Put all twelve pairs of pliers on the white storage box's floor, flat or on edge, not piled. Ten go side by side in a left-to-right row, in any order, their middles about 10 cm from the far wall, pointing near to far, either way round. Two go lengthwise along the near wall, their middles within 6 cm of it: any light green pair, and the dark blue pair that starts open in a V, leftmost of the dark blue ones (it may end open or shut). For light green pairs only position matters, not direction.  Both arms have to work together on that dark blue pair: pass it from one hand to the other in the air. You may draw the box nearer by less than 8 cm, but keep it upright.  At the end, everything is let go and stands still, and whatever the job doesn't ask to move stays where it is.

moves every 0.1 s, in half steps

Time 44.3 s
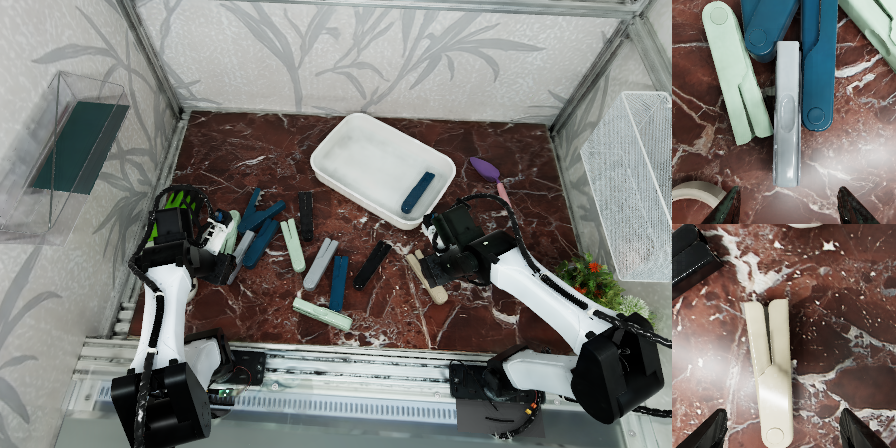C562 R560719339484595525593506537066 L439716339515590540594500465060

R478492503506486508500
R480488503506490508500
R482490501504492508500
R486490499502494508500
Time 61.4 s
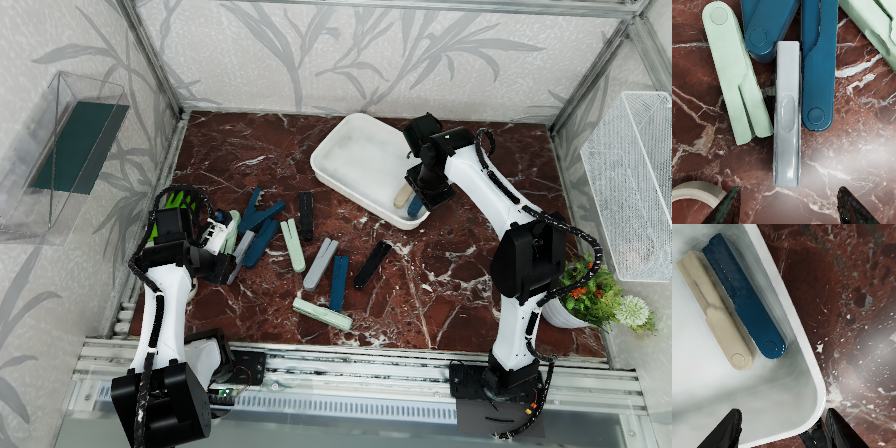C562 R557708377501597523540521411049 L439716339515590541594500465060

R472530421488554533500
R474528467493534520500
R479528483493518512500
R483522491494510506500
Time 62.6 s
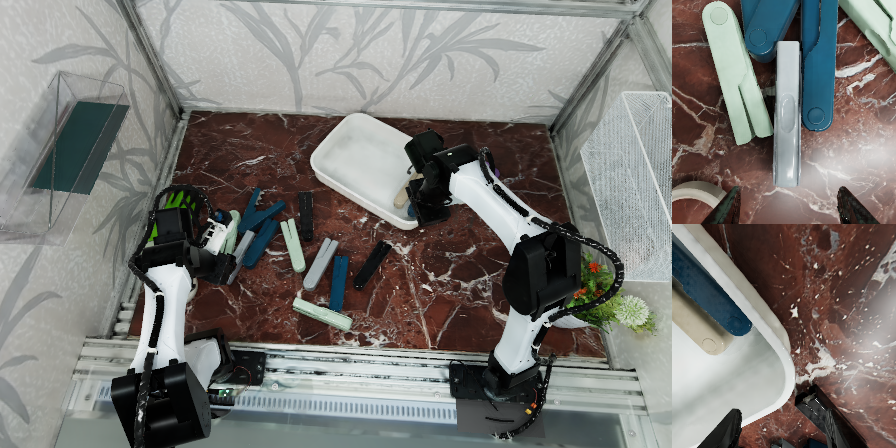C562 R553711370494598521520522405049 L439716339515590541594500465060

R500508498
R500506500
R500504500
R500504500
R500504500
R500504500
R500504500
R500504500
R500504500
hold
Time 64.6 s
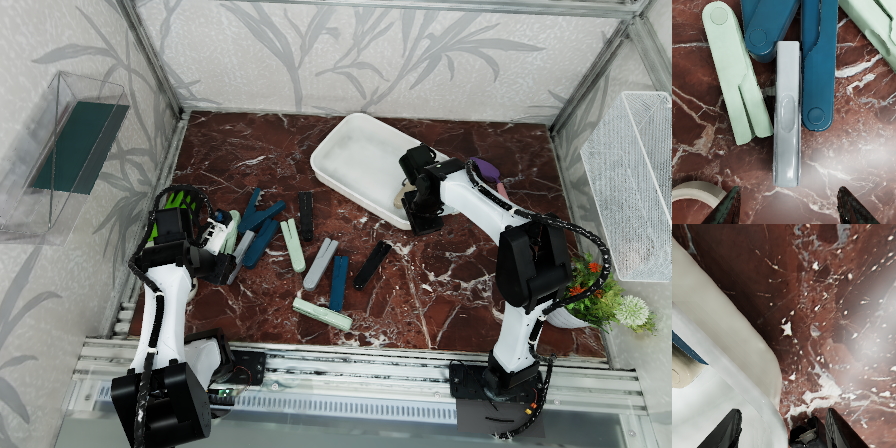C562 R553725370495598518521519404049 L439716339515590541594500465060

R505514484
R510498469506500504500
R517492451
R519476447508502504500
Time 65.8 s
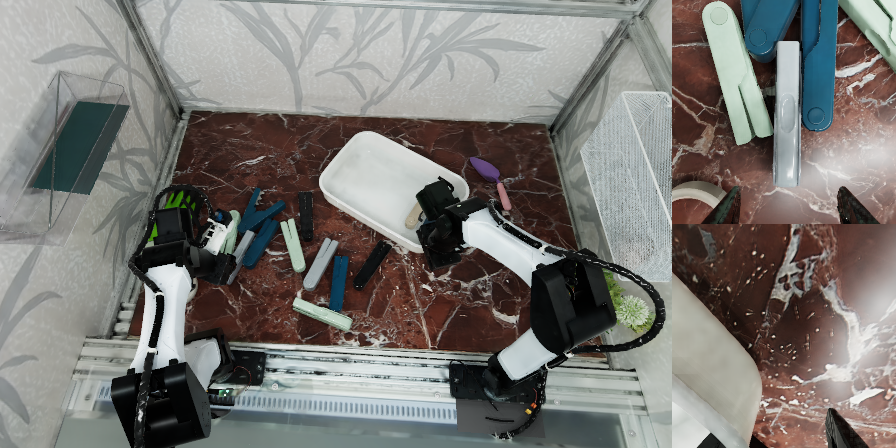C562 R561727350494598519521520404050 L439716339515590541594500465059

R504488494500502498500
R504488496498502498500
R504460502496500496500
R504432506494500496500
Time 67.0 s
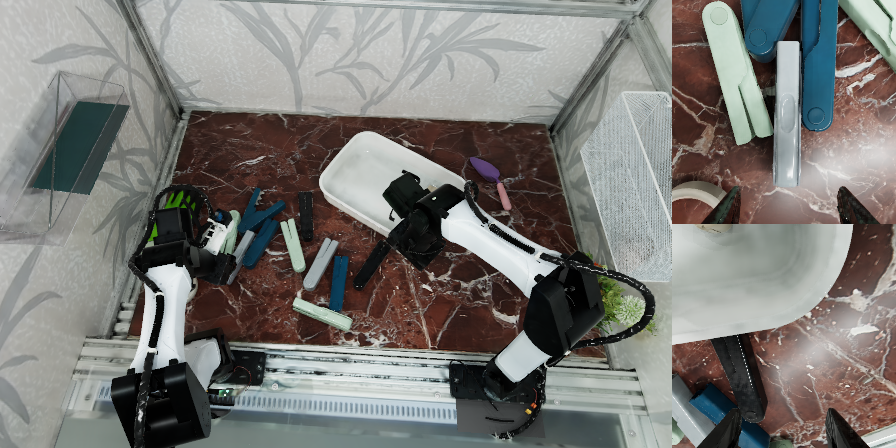C562 R541714343487599510571516432050 L439716339515590541594500465059

R403498447498378496500
R403498447500378496500
R403496447500376496500
R405498447502376496500
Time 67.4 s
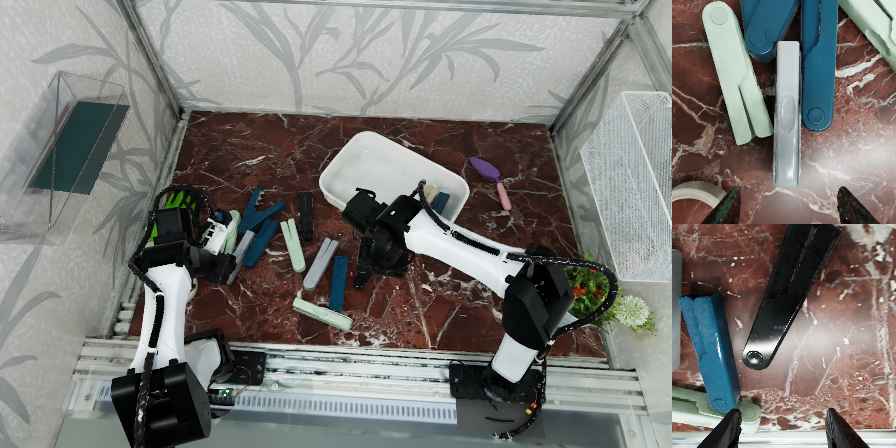C562 R522715333486599500598513486050 L439716339515590541594500465059

R407498447502376494500
R409498445502376494500
R407498447502376494500
R409498449504376496500
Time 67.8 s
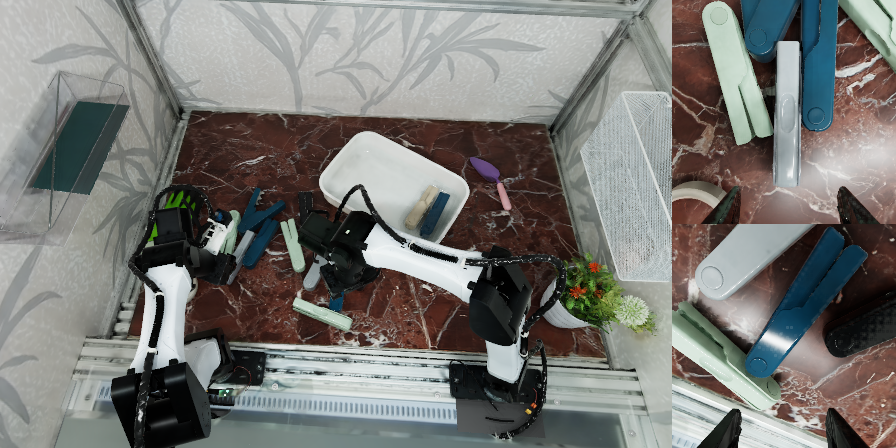C562 R507716324490599494591512539050 L439716339515590541594500465059

R415498452506382496500
R422498458506386496500
R444496473506412498500
R463496486506434500500
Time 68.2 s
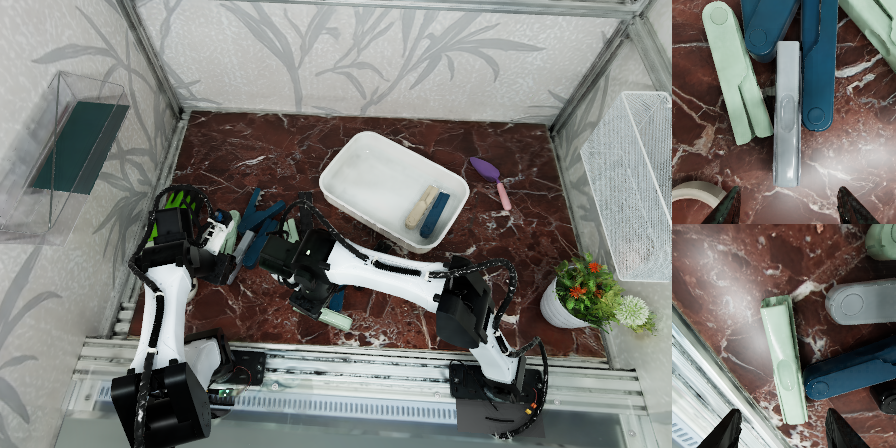C562 R490717314494599491553510584050 L439716339515590541594500465059

R490494497504460498500
R498492504504478498500
R500492506502488500500
R500494504502492500500
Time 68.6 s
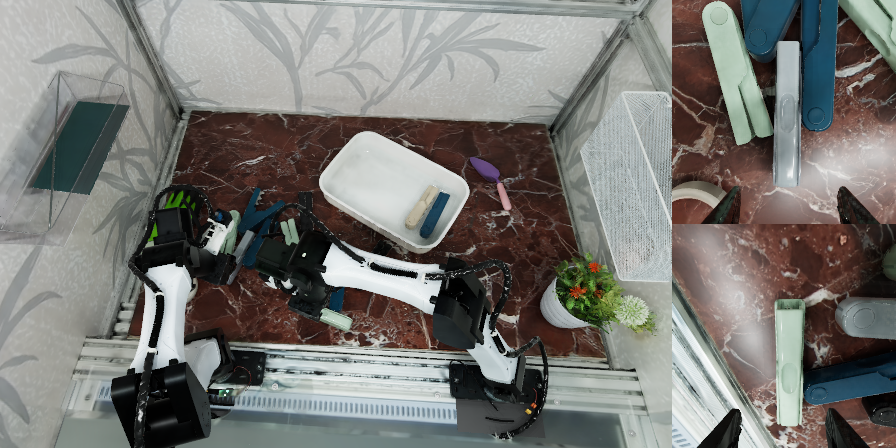C562 R490717313495600492543509590050 L439716339515590541594500465059

R500494504
R500494504
R500494504
R498496504
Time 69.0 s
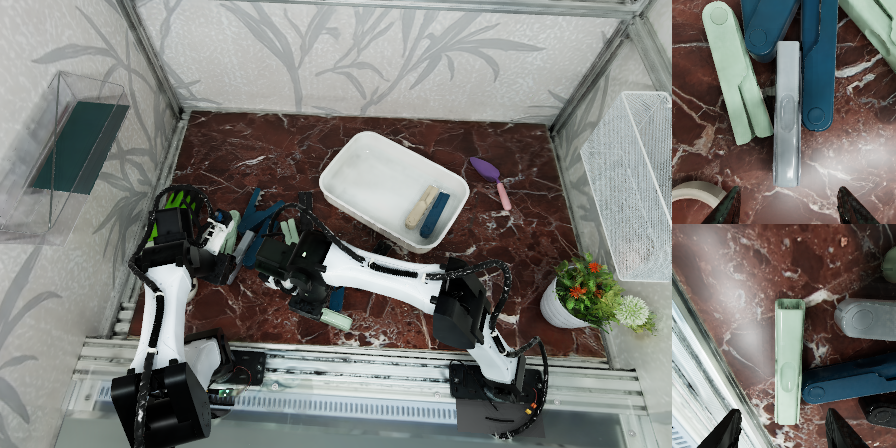C562 R490717314496600492541509591050 L439716339515590541594500465059

hold
hold
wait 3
R496512502
R490522505502502504500
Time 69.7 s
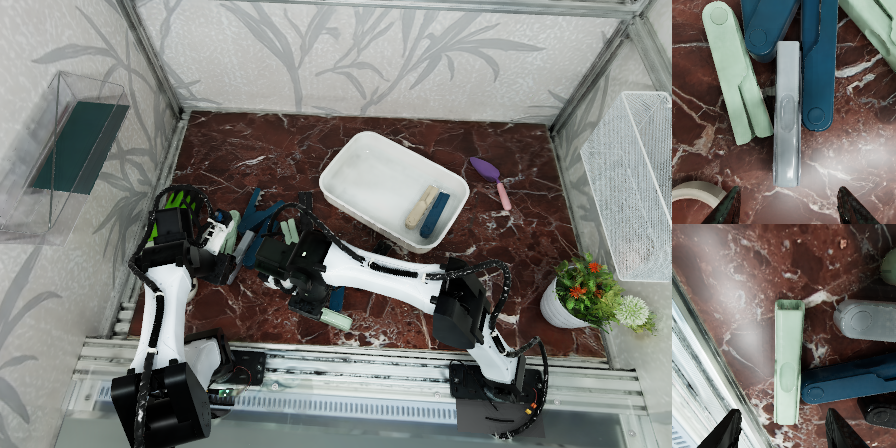C562 R489717314496600492541509591050 L439716339515590541594500465059

R488550505
R488574505
R496584502
R496582502500502502500
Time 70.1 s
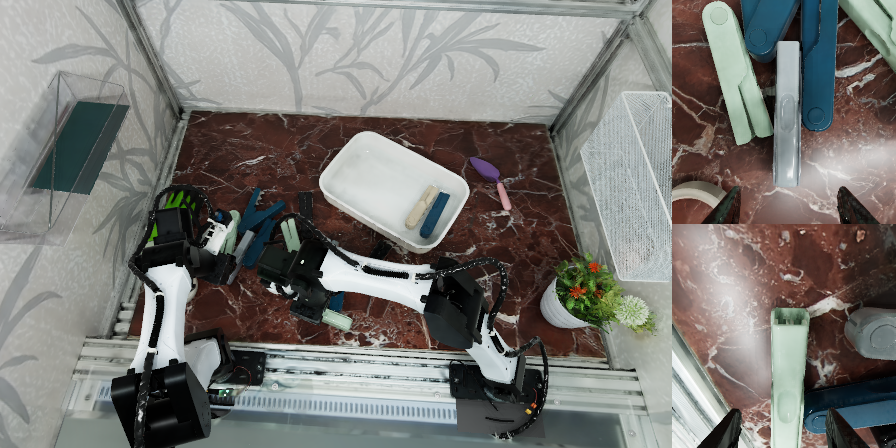C562 R490727314497600492541508591050 L439716339515590541594500465059

R494560500
R494542500502502502500
R496524500
R498516500
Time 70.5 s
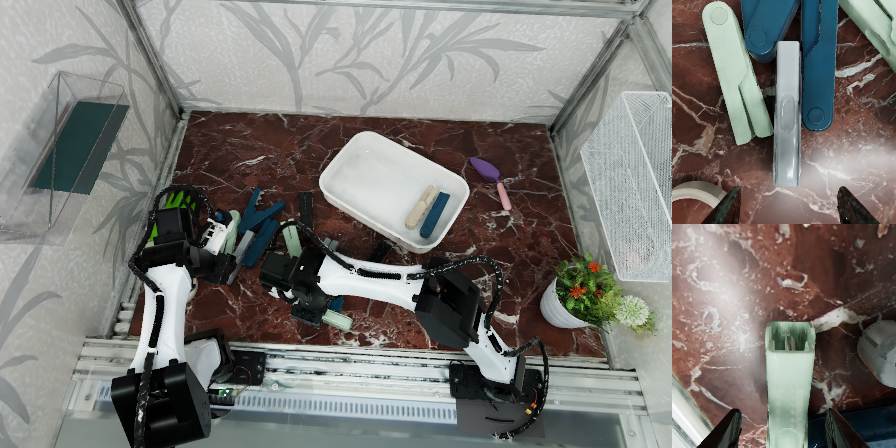C562 R489732314496600493541508591050 L439716339515590541594500465059

R502514498500502500485
R504512498498502500485
R504512496498502498491
R504512496
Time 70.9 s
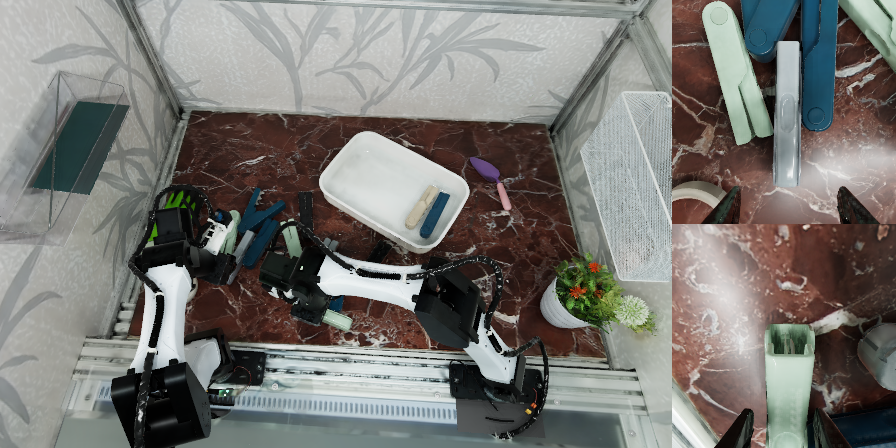C562 R489733314496600493541508591035 L439716339515590541594500465059

R504510496
R504506498
R502504498500502500479
R500500500500500502479
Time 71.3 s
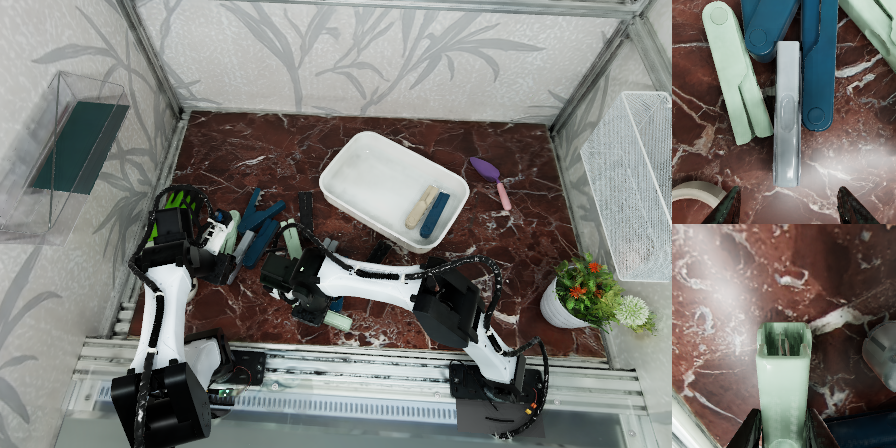C562 R490734314497600493541508591026 L439716339515590541594500465059

R498500500500500502488
R500500500500500500489
R500500500500500500489
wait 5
R508482498498500496490
R518462493498500492490
R516416493498500494490
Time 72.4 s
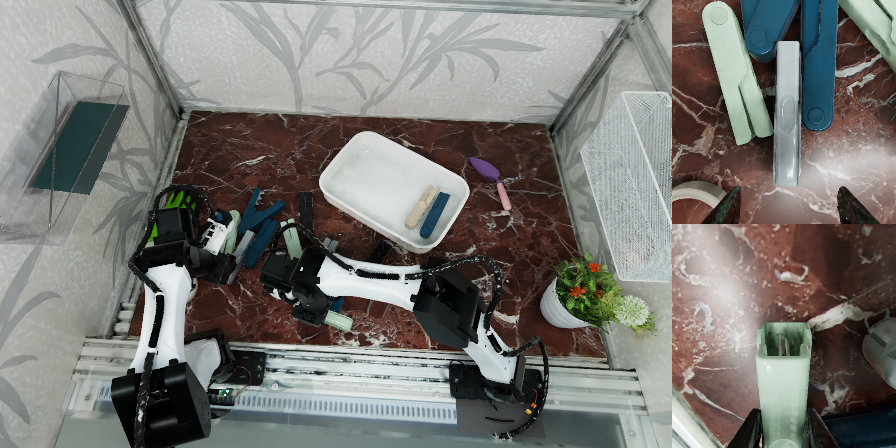C562 R491733313499600492541508591025 L439716339515590541594500465059

R514372495
R504342500502500506490
R504334500505500514490
R533348520507504512490
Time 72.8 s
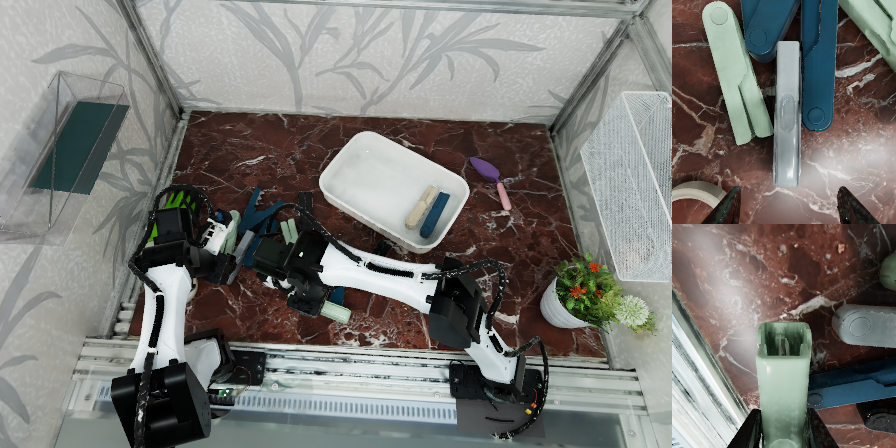C562 R489716314495600493541508591025 L439716339515590541594500465059

R553356545507506514490
R585388586509510512490
R613416622511512509490
R634444637510512503490
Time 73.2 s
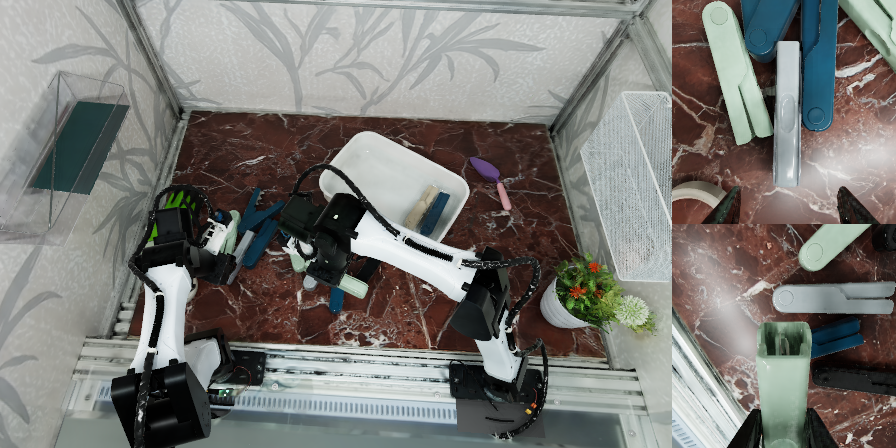C562 R501702329490599497549508587025 L439716339515590541594500465059

R635460635508508500490
R627470633510504499490
R623472634510502501490
R617490634514500503490
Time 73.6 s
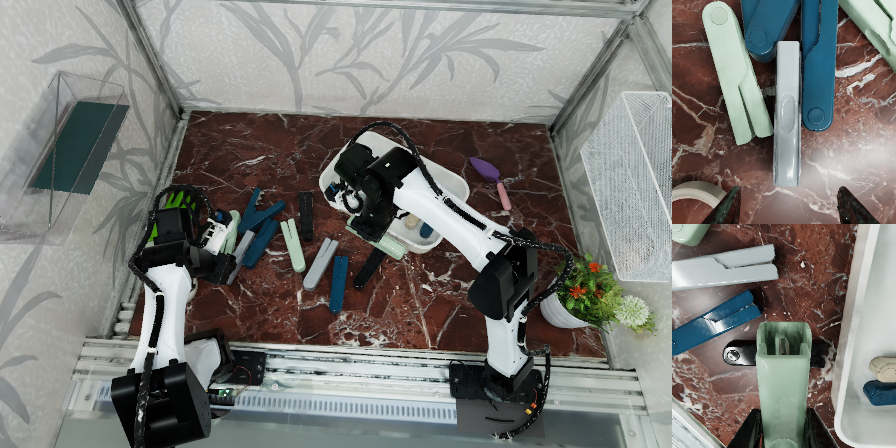C562 R522702353491600499559506581025 L439716339515590541594500465059

R609508636516500507490
R584538612516498505490
R561566587512494503490
R529568547508492502490
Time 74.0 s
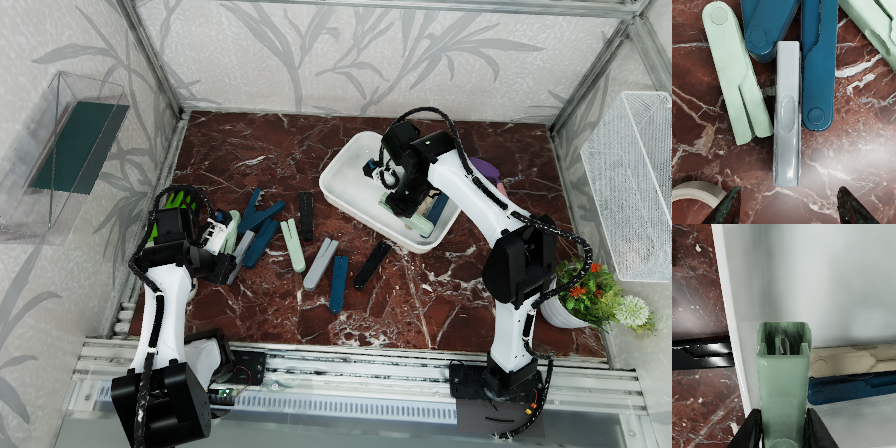C562 R540709369491599504564503577025 L439716339515590541594500465059

R503558524504488502490
R493526512504490502490
R493504512506492504490
R494494508504494504490
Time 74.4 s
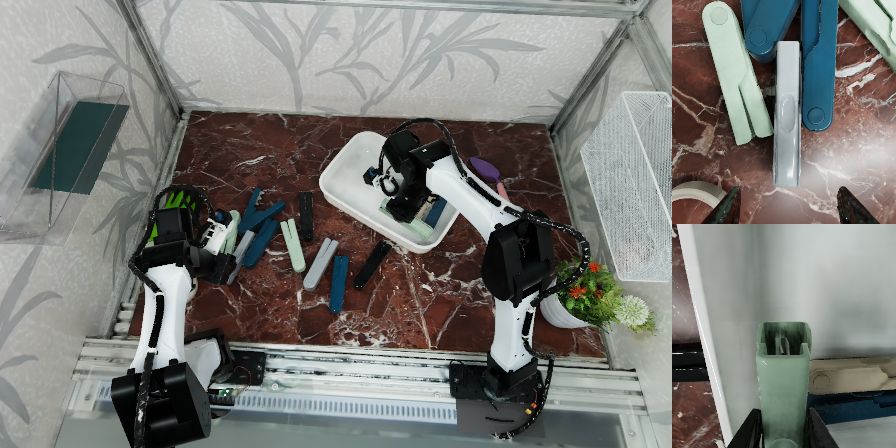C562 R540716370491600504562503579025 L439716339515590541594500465059

R496494504502496502490
R496490504
R496490504
R496490504
R496490504
R496490504
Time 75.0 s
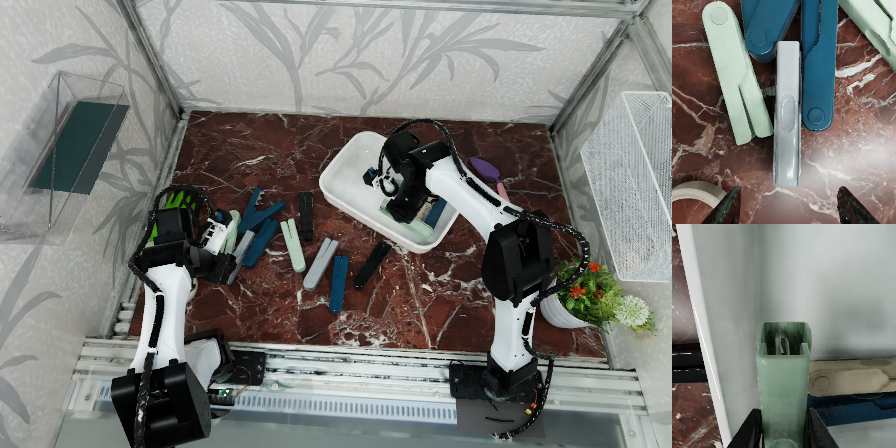C562 R540716370491600504561503579025 L439716339515590541594500465059

R496490504
R494490504
R496492504
R498494502
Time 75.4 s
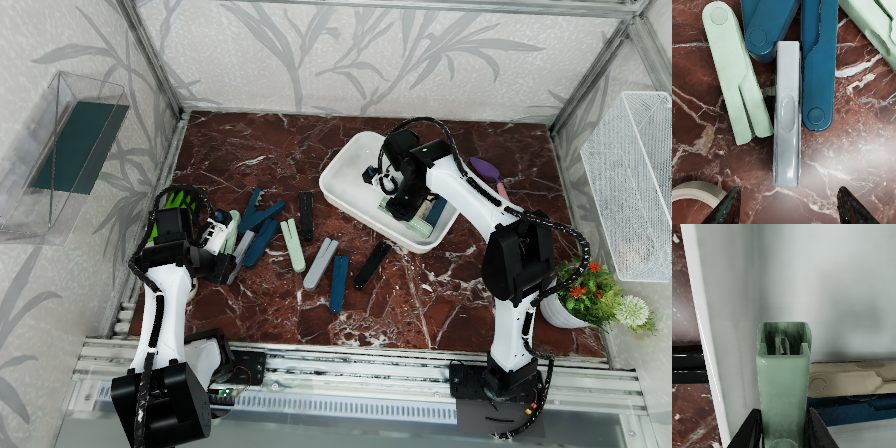C562 R540715371490599505560502580025 L439716339515590541594500465059

hold
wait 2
R500510498 L500508508504502498494
R498518498498500498490 L503518514506504498494
R498548498492500496490 L505544516508504498500
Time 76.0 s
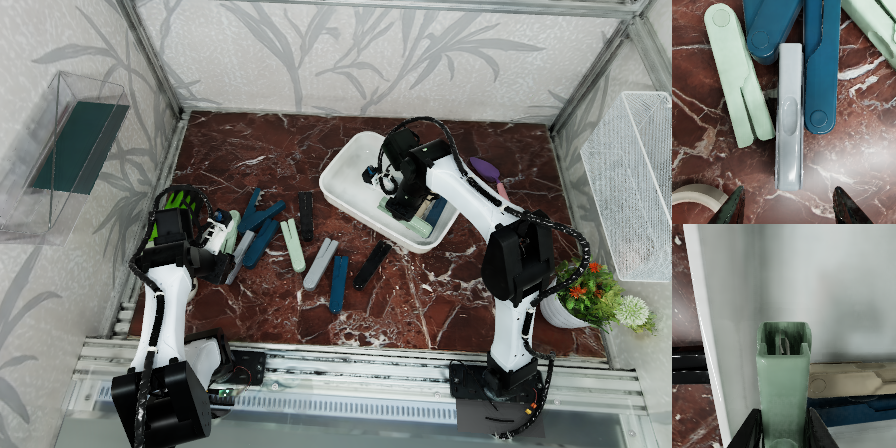C562 R539715371490599505560502580025 L438717339515590541594500465054

R500576496486500493490 L507568516506506496500
R500592496483500491490 L509576510504506496500
R502592494483500491490 L507568512506504498500
R504566494488500493490 L505546512508504498500
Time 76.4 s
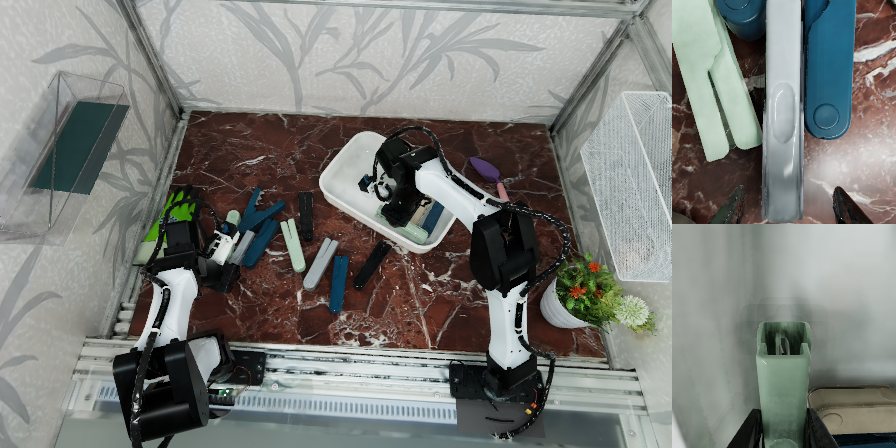C562 R539727372494600498560506580025 L439730338517591539593498464054

R504548492490500495490 L505530512506504498500
R504528492494500496490 L505514510506504498500
R504518494 L506508506
R502512494 L506504502502504498482
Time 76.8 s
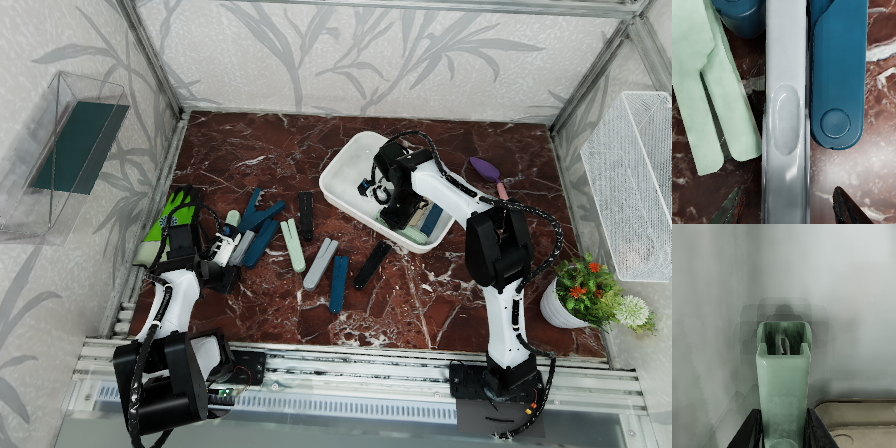C562 R539730371495600495560507579025 L439732339517590540593498464054

R502512494 L506504502502504498482
R504512494 L506502502502504498490
R504512494 L506502502
R504512492 L506502500
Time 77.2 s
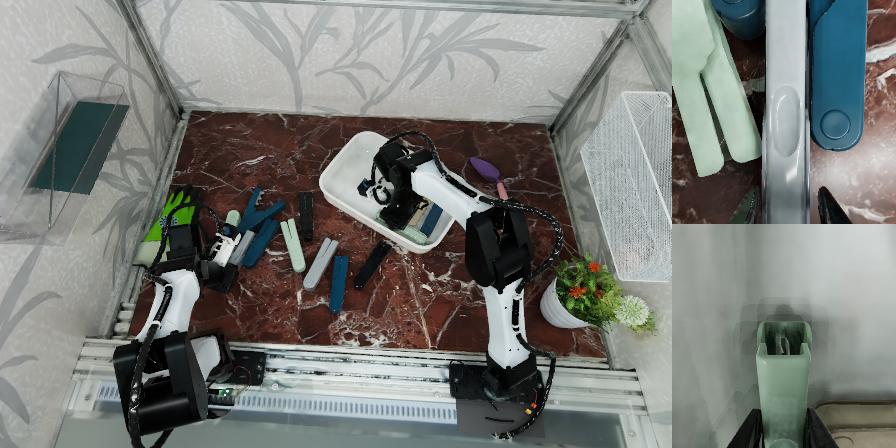C562 R539731371495600495560507579025 L439732339518590540593498464036

R504510494 L506502500
R502506496498500498514 L504504496500502498478
L504504494498500498478
R500492498 L503500486494500498488
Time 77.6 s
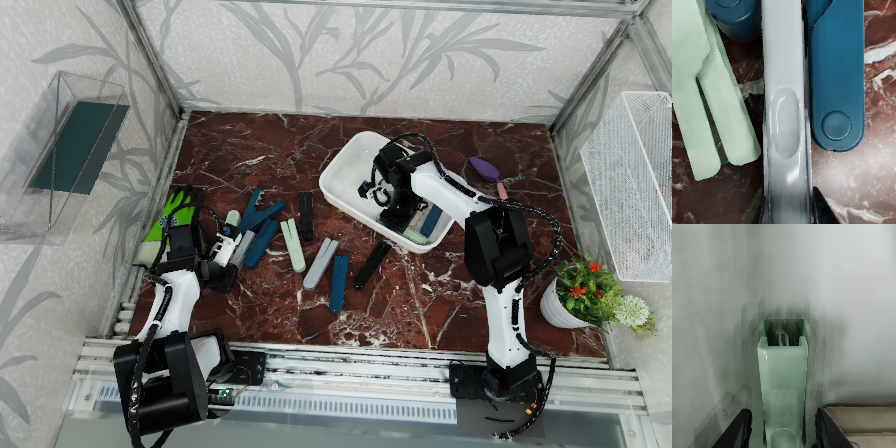C562 R539732371495600494560507579038 L440732339518589541593498463026

R500486498502500500491 L503496476490500497489
R502448496508502504491 L496454466488498495489
R504412494514502507495 L492414458485498491490
R493382490511516513500 L523374489489492481490
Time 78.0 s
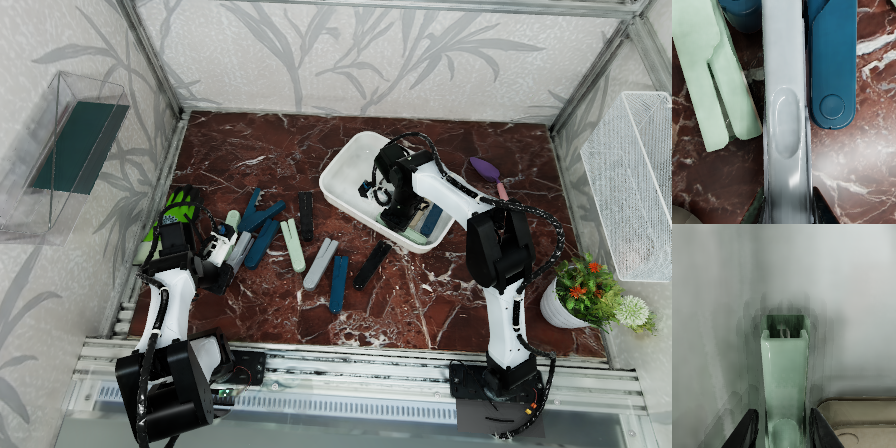C562 R540729370495600495561507579030 L438725337519590538593495465026

R484362493507528518500 L563358521492490468490
R458366502496558530526 L625384545489486449490
R438378507486580541526 L660414562484478435490
R424390510481598553515 L680440570480470425490
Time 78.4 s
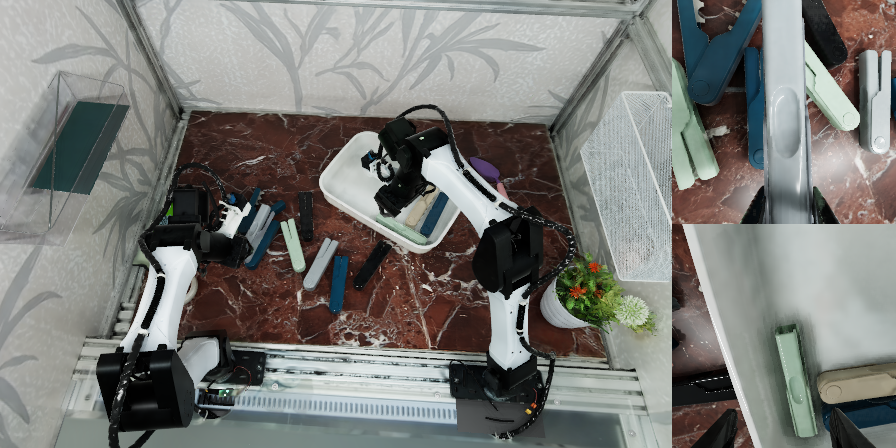C562 R532709374478598502577516562055 L457709345538586535590475465026

R417408514475606559500 L683442584482464419490
R419420512475608563500 L683430596489462416490
R419418514479606565500 L688418606495462412490
R432424510487590555500 L688418604497464410490
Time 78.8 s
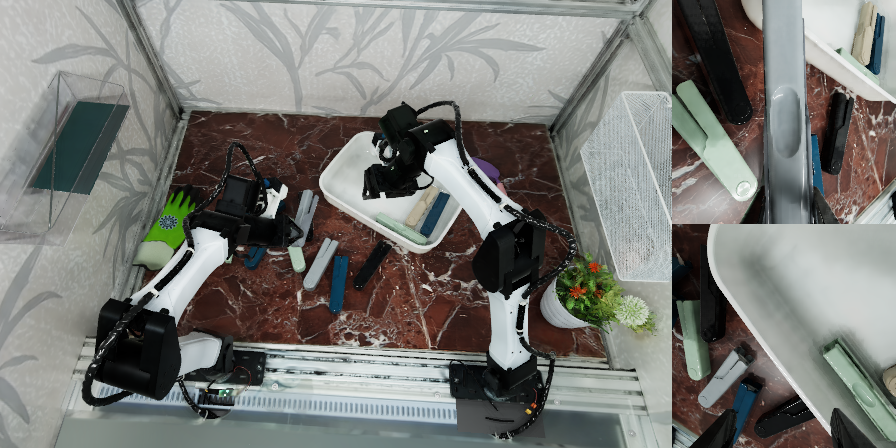C562 R522702376457590507590541515056 L486706354562572533579441481026

R444416505494572546500 L686422600497466410490
R462420504502548534500 L653448582492468424490
R478434505505530524500 L624472563489472437490
R490452505507516516500 L572482544490476458490
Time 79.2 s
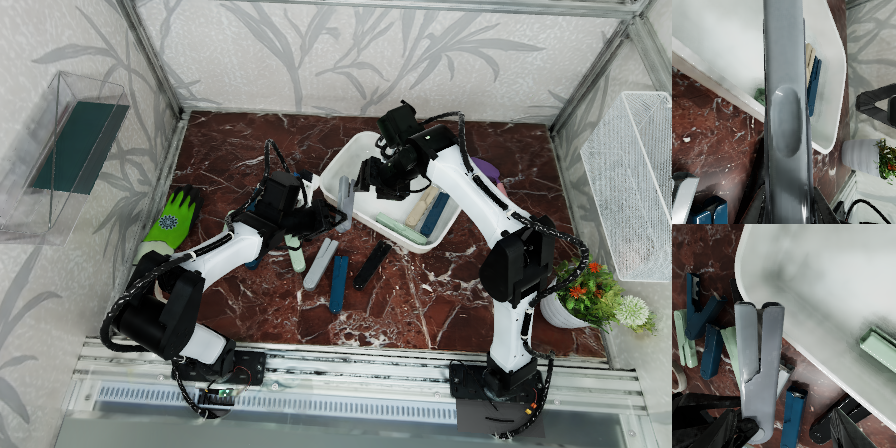C562 R518697376449585514585552493056 L510705363577553535558419496026

R492460504507510512500 L538484530495480474490
R494460504509506510500 L513478525501484484490
R494456504511504509500 L505478522505488490490
R494456504512502507500 L503484518506492494490
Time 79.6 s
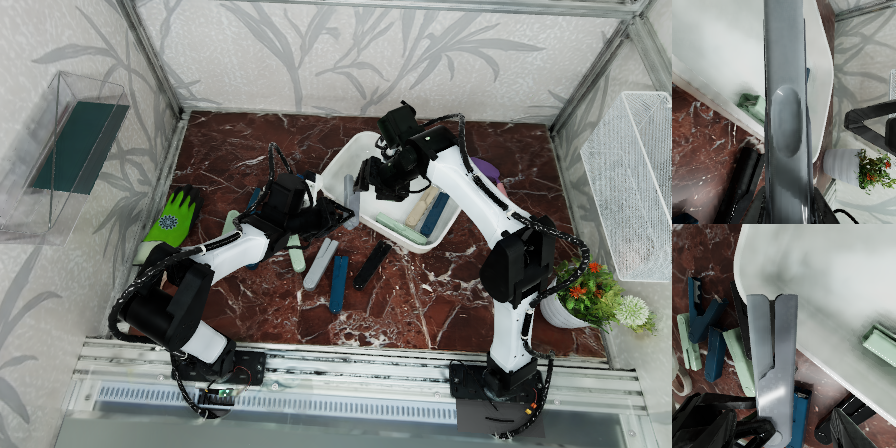C562 R518696376448584515584553490056 L513704364579548537552415501026

R496460504510502507500 L503488516506492496490
R496470502508500506500 L501488516506494498490
R496486502 L501490514504494498490
L501492512504494498490
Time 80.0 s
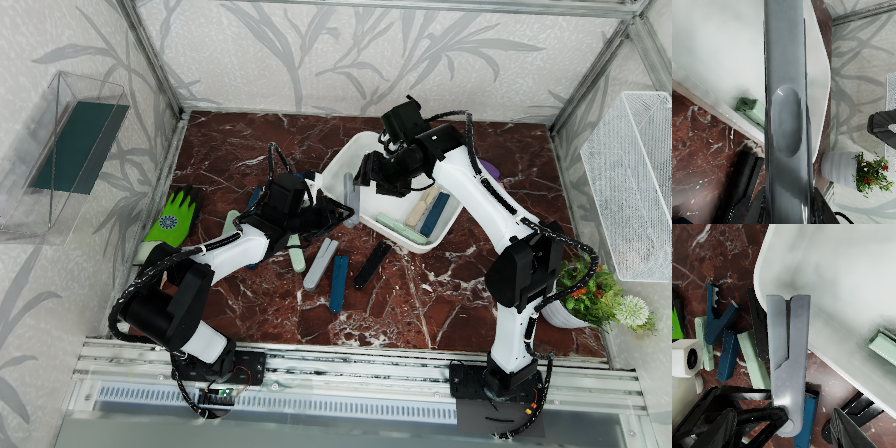C562 R517691377446582519582556492056 L513703365579547539551414501026

R498504500 L503494510
R498504500 L502494506
R500504500
R500504502
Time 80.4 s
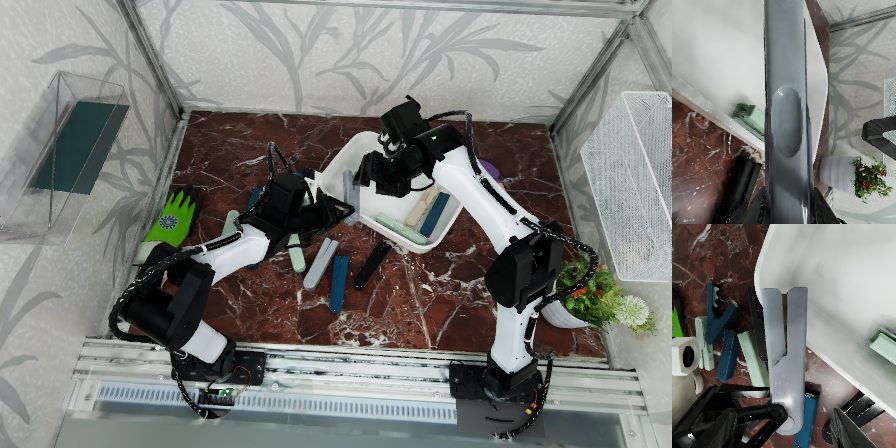C562 R517691377446582519582556492056 L513703366578546541551414501026

R500504502
R500504502
R500504502
R500504502
R500504502
R500504502
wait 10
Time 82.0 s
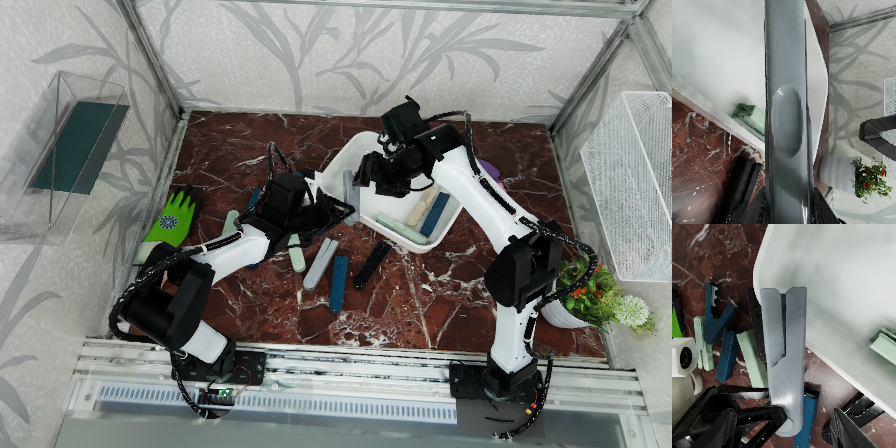C562 R517691377446582519582556492056 L513703366578546541551414501026

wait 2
R491510511502500500500
R483522519504498502500
R467550524
R457570524504496502500
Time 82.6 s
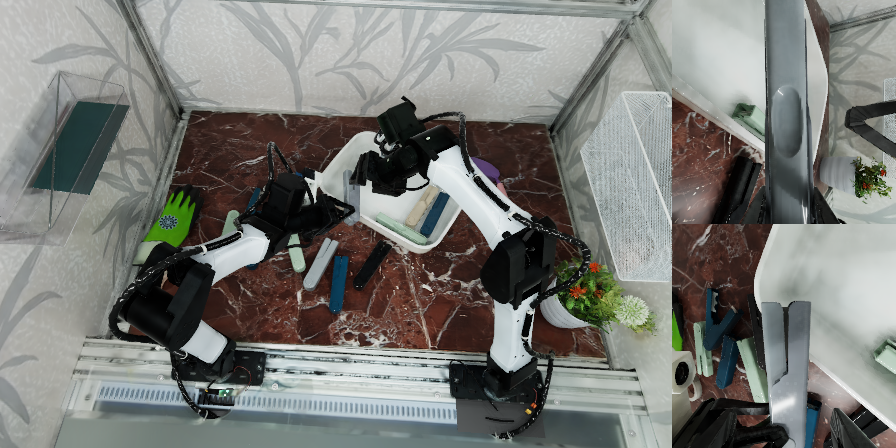C562 R514695380445581520582557493056 L513703366578546541551414501026

R461570512500496500500
R472564504
R486538499
R496518496498502498500
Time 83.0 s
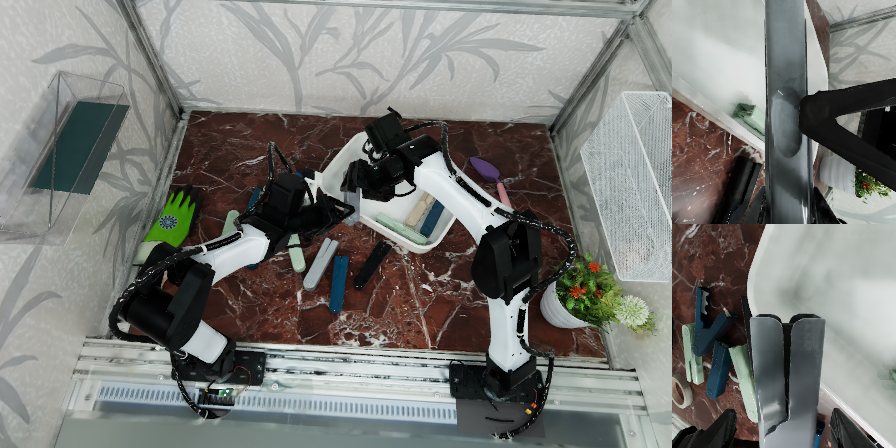C562 R510703381445581518582557495056 L513703366578546541551414501026

R498510496498502498486
R500510494498502498486
R500510494498502498491
R500510494
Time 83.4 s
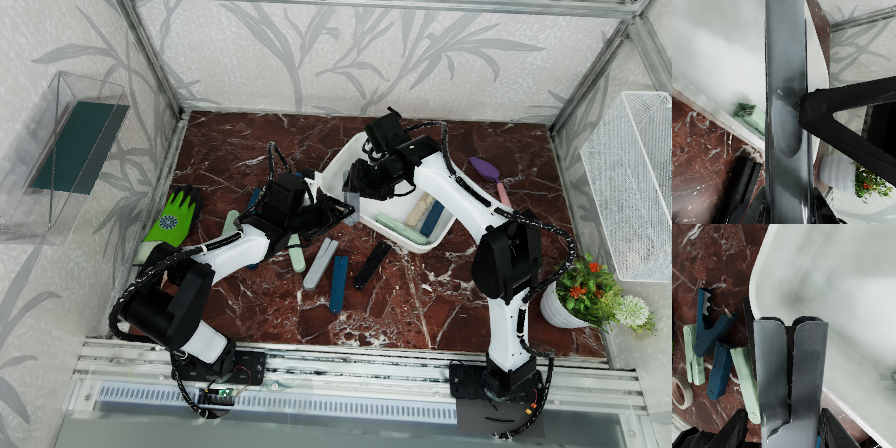C562 R510703381445581519582557495042 L513703366578547541551414501026

R500510494
R502508494
R502506496498502498479
R504504498498502498479
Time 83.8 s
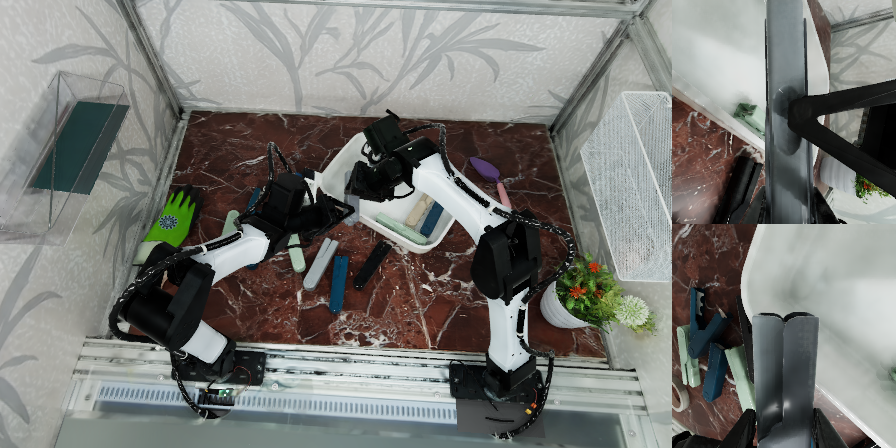C562 R511705381446582518583556493031 L513703366578547541551414501026

R498498498500500500488
R496496498500498502491
R496496498500498502491
R498496498500498502491
R498496498
R498496498
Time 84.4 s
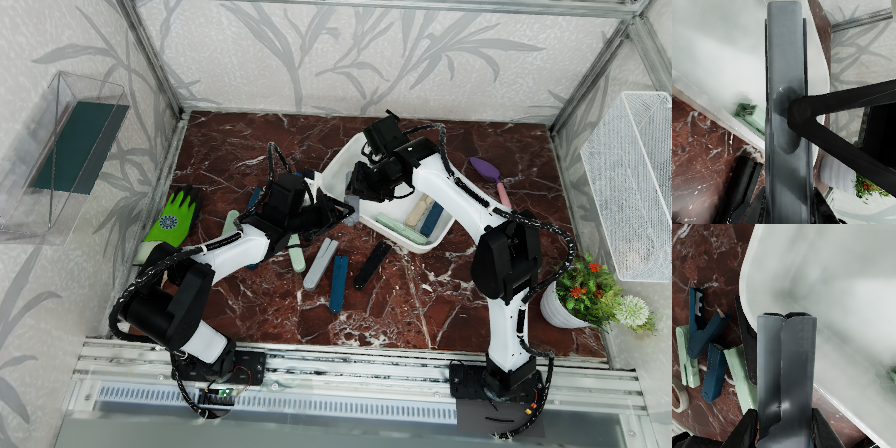C562 R511705381446582518583555493030 L513703366578547541551414502026

R498496498 L500498500500502500527
R498496498 L500500500500502500527
R498496500 L490502493498500502519
L475508485494498504500
